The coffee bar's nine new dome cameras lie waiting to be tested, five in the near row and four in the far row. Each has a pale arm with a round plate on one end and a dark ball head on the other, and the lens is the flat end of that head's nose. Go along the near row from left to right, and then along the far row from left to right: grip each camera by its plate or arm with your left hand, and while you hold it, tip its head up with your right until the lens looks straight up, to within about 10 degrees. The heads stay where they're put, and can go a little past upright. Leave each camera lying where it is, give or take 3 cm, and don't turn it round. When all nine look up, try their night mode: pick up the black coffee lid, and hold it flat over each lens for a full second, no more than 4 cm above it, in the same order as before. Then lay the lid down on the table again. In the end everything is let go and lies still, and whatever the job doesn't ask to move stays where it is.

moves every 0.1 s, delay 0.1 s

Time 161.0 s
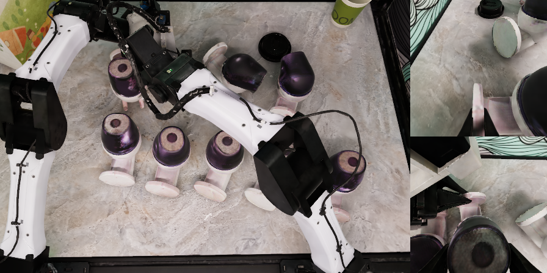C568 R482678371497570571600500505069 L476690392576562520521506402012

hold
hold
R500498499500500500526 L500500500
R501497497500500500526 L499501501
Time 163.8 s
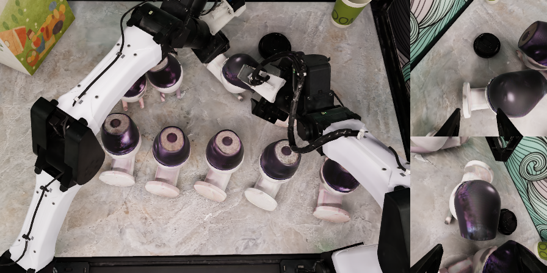C568 R537679356467564569545446571088 L514669379553574542557506418044

R497507503 L484532518497489505500
R498507503 L485532518497490505500
R498508502 L485531519498490505500
R498508502 L486531519498490505500
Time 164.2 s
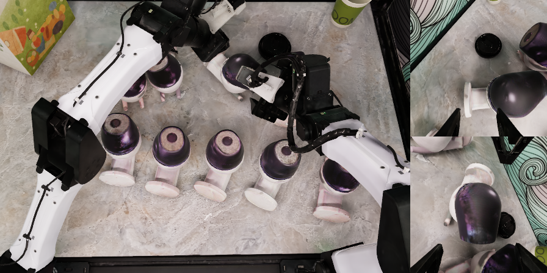C568 R536679357466563570542444571088 L513669379552575542558506419044

R499507501 L487529518498491504500
R499503502 L490521514499493503500
L495508509501496501500
L500496505
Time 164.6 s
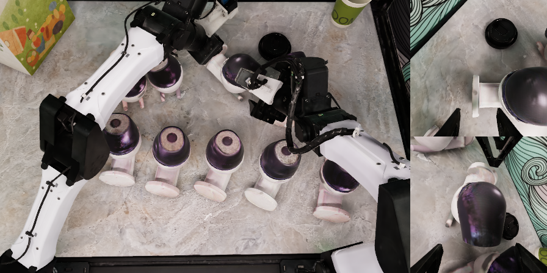C568 R536681357465563569543445572088 L509678383544579543564506423044

L503493502
L503494500
L503495498
L502496497
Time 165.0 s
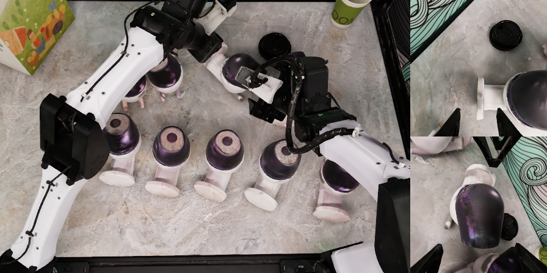C568 R535681357465562570544445571088 L509678384544577545565507424044

L501497497
L500497498
L500497498
L500498498
L500498498
L500498498
L500498498
L500497498
L500496499
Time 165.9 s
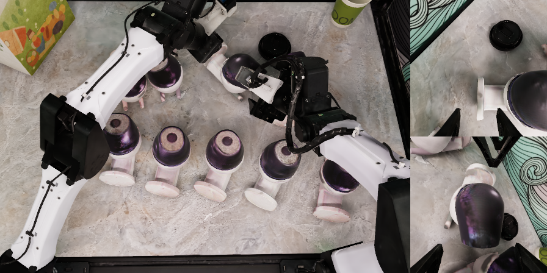C568 R536681357465562570544445571088 L509678384544578545565507424044

L500495499
L500496499
L500496499
L500498499
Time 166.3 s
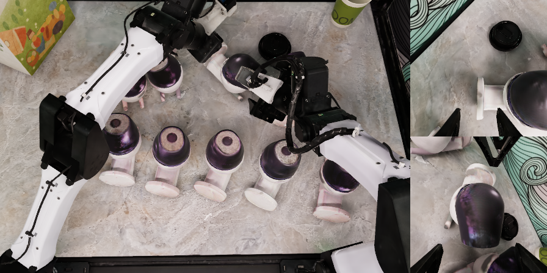C568 R536681357465562570544445571088 L509677384544577545565507424044

hold
L499503500
L499503500
L500486503504503497500
L501470507510505494500
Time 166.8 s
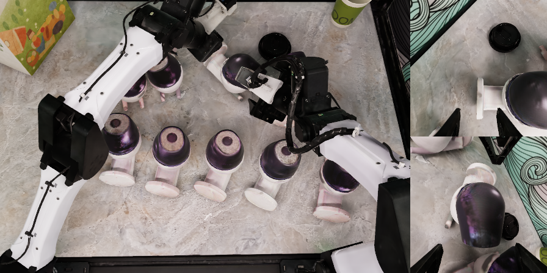C568 R536681357465562570544445571088 L509677384545577545565507424044

L494462507515510492500
L486458511519512491500
L474462513518514493500
L469467516517514494500
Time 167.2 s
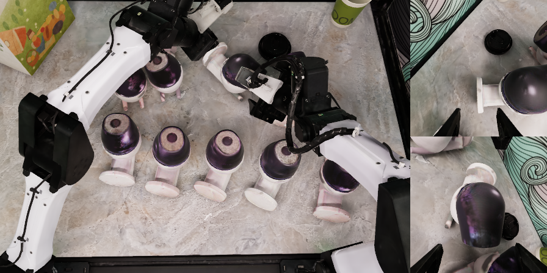C568 R536681357465562570544445571088 L506670382553571547559510420044

L467474515514515496500
L467481512511516498500
L468492512508518499500
L467503511505519499500
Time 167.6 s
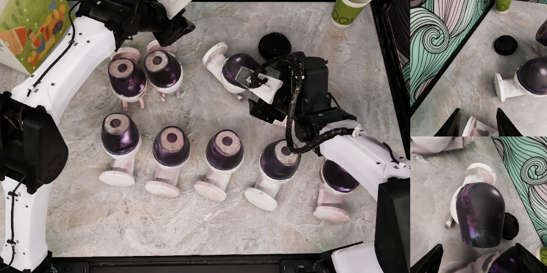C568 R536681357465562570544445571088 L491662388561563547549517414044

L466508509504521499500
L466516507503523498500
L470536500497523497500
L474551492492524496500
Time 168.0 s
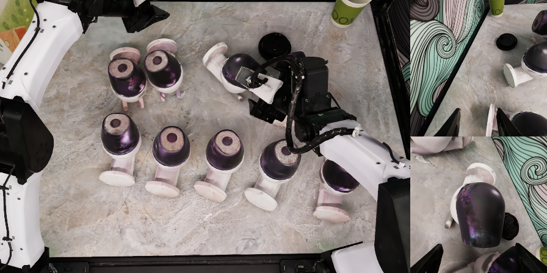C568 R536681357465562570544445571088 L479658391569559542536523410044

L483558486488522494500
L490556484486520491500
L499546488488515492500
L504536494491510494500
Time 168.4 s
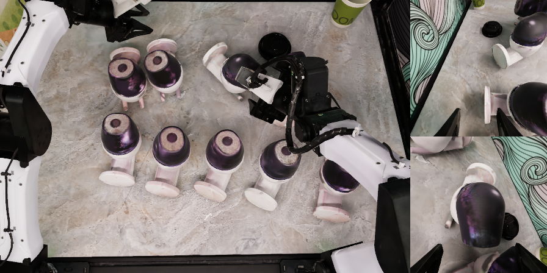C568 R536681357465562570544445571088 L472671390578558525521513403044

L505524496494506496500
L505517497496504497500
L504514497496503498500
L503514498496502498500
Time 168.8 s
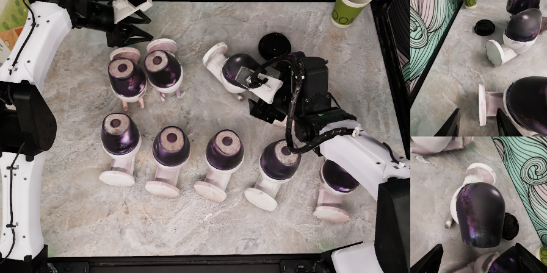C568 R536681357465562570544445571088 L472675389580557519517509402044

L502514499496502498500
L502516499496502498500
L502515499496501499500
L501513498497501499500
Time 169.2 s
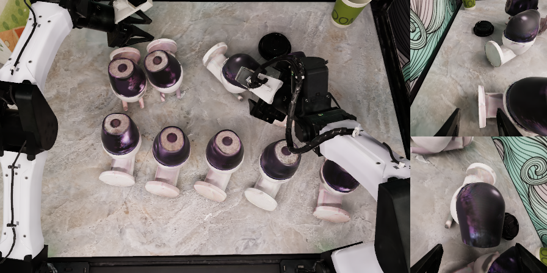C568 R536681357465562570544445571088 L472676389581556517516508402044

L501505499
hold
hold
hold
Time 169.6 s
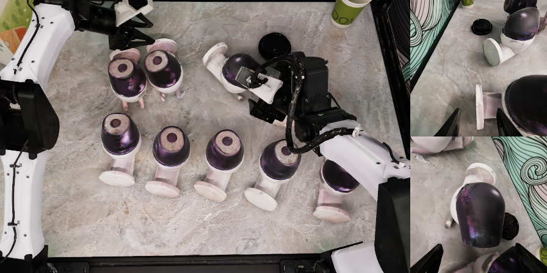C568 R536681357465562570544445571088 L473678389582555516515506401044

L499502500
L505509502501500501500
L510516505501499502500
L512521506501499503500
L514524506501499503500
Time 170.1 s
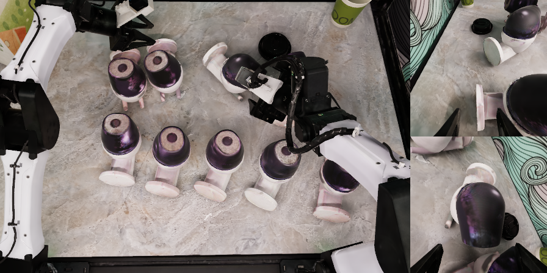C568 R536681357465562570544445571088 L474680389582555516514507401044

L512525506500499504500
L509523506500498504500
L504519506499497503500
L501513505499497503500
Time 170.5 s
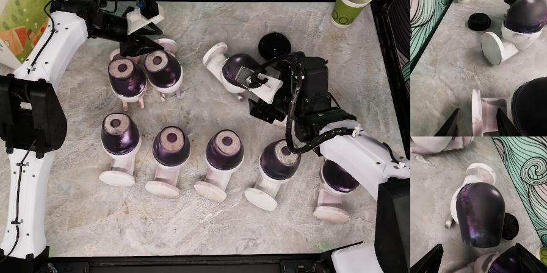C568 R536681357465562570544445571088 L478686389582556514513507401044

L499508504500497502500
L499508503499498502500
L499508503499498503500
L499504504500498502500
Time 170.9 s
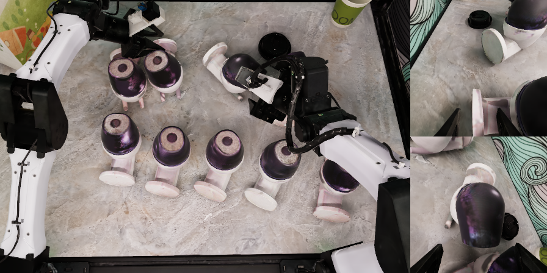C568 R536681357465562570544445571088 L478688389581556514513506401044

L499502504500498502500
L499500504500498502500
L499499504500498502500
L499499503
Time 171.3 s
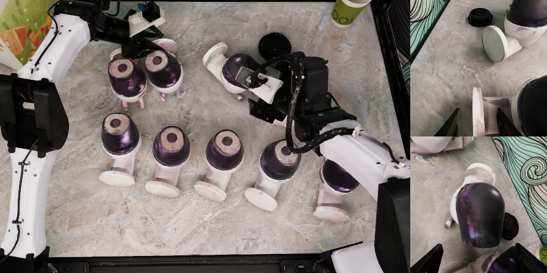C568 R536681357465562570544445571088 L478689390581557515513506401044

L500501500
L500502499
L501502499
L501502498
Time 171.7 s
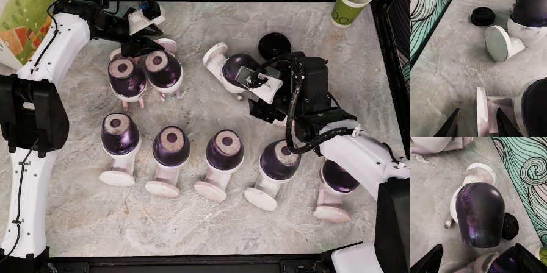C568 R536681357465562570544445571088 L478689391580558516515507401044

hold
hold
hold
hold
L500499501501500500466
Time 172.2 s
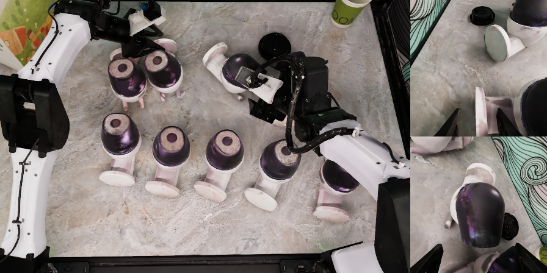C568 R536681357465562570544445571088 L478689390580558515515506401044

L500498503502499500466
L500490504503497500472
L500481504505496500488
L498490502502495503489
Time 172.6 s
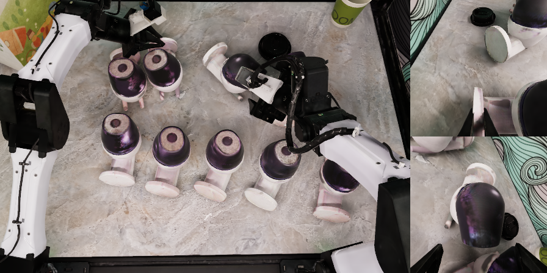C568 R536681357465562570544445571088 L478689391580557516516506401012

L497498500499495506489
L497500499498494509489
L496503499497493512490
L496503500497492514490
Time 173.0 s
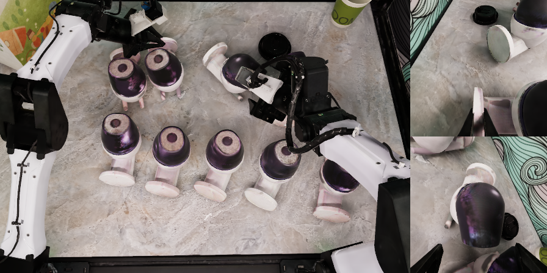C568 R536681357465562570544445571088 L478689391578559518518506402012

L496503500497492515490
L496502500497493513490
L496501501499495510490
L495500501499496506490
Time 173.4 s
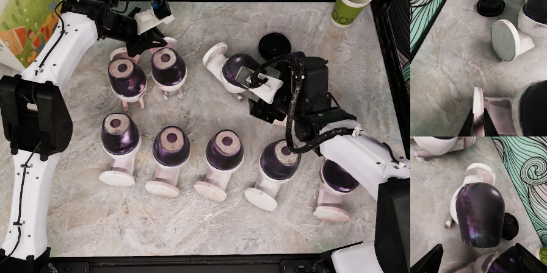C568 R536681357465562570544445571088 L480689391570568521523506403012

L495500501500498504490
L495500501500498503490
L495500501500498503490
L495500501500498503490
L495500501500498503490
L495500501500498503490
L496500501500499503490
L496500501500499503490
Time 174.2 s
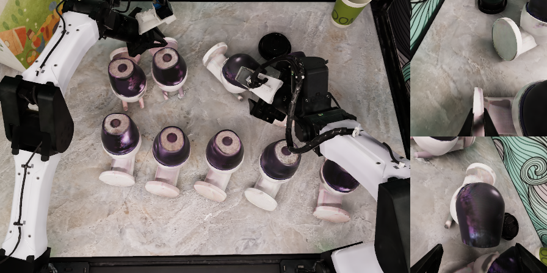C568 R536681357465562570544445571088 L480689391569569522524506403012

L496500501
hold
hold
hold
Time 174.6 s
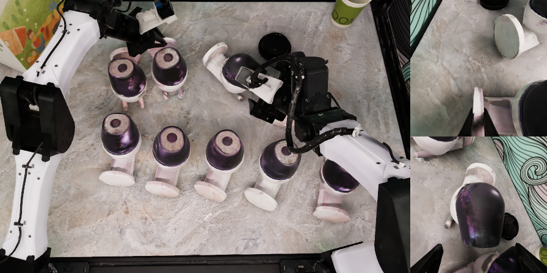C568 R536681357465562570544445571088 L479689391566571522526506404012

L500500500501501499535
L500500500501501499535
L501500500500501499525
L502499500
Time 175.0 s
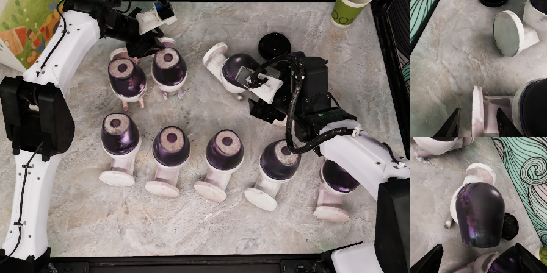C568 R536681357465562570544445571088 L479690391565572522525507403045

L502498501
L502498501
L502498501
L502498501
L503498501
L503498501
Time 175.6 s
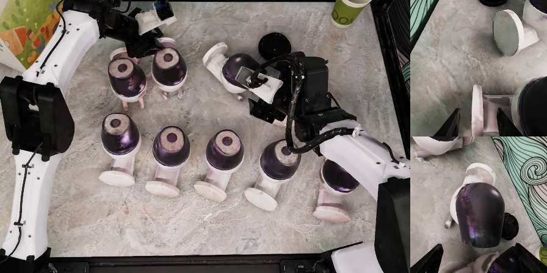C568 R536681357465562570544445571088 L478690390566572521525506403045

L502498501
L502498500
L501499500
hold
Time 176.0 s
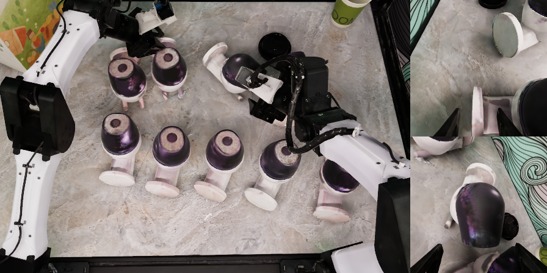C568 R536681357465562570544445571088 L479689391566572521524506403045

hold
L500497499
L499495498
L494484496501500499500
L489472494
L485470495
L483468496500500501500
L489444504510498500500
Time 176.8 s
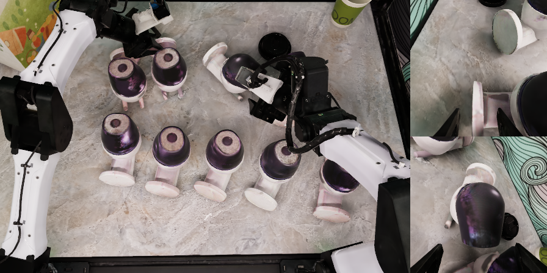C568 R536681357465562570544445571088 L476689390567572520525504403045

L497426510518496500500
L501436508520492500500
L501439511523488500500
L502444510523484499500
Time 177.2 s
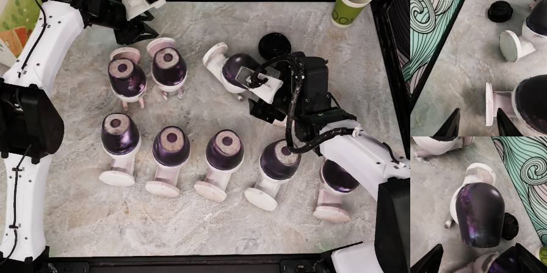C568 R536681357465562570544445571088 L474675392566568531529514405045

L506446512524480498500
L515450507519477496500
L523452503516474493500
L535468499508475494500
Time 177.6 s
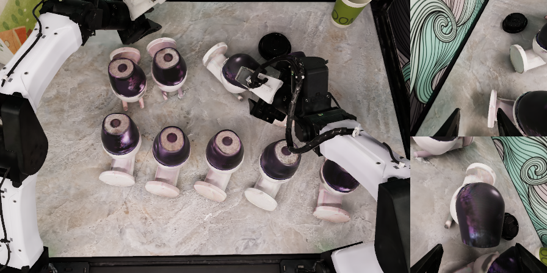C568 R536681357465562570544445571088 L477667391560563549543526414045

L542486495500477494500
L542502491493481497500
L538516487487483500500
L533528487483485503500
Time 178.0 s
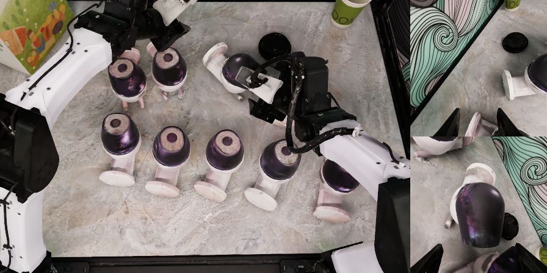C568 R536681357465562570544445571088 L493665387555561556556523420045

L529540486480487506500
L523542487479489508500
L517538489480491508500
L510522497488493506500
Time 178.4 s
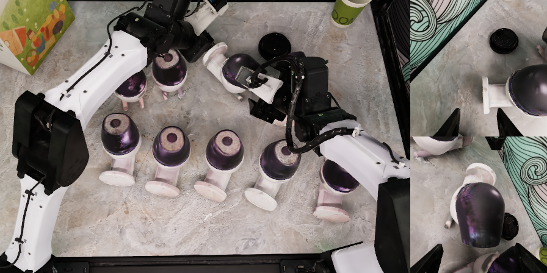C568 R536681357465562570544445571088 L506675383550572548561510422045

L505510503495495504500
L500503503499496503500
L498499503500496503500
L496500501500497503500
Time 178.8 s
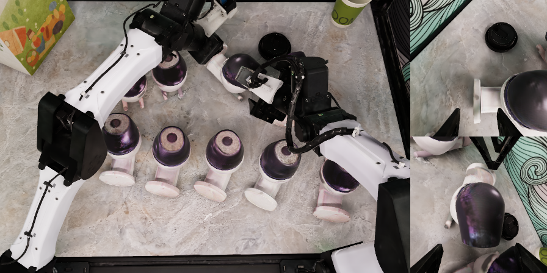C568 R536681357465562570544445571088 L510679384548576544563505422045

L496500502501497503500
L496501502501497503500
L496501502501497503500
L497501501501497502500
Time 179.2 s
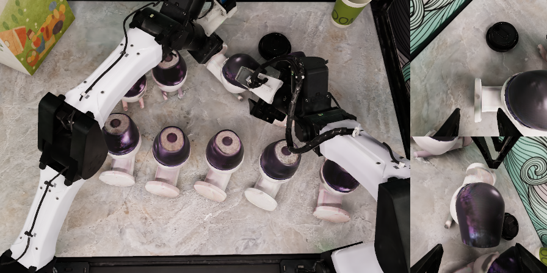C568 R536681357465562570544445571088 L509679384547577544563506423045

hold
hold
hold
hold
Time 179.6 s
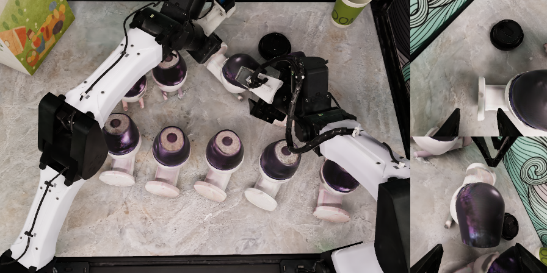C568 R536681357465562570544445571088 L509679384544577546565507425045

hold
L501498500
L501495501
L501494501
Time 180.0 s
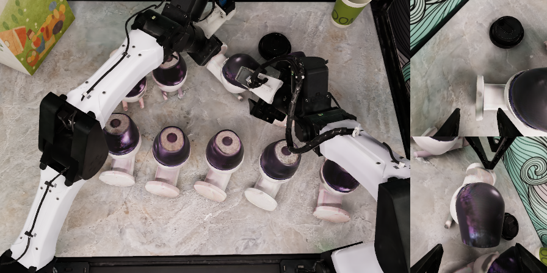C568 R536681357465562570544445571088 L509680384544578545565507424045

L500494501
L500495500
L500495500
L500495500
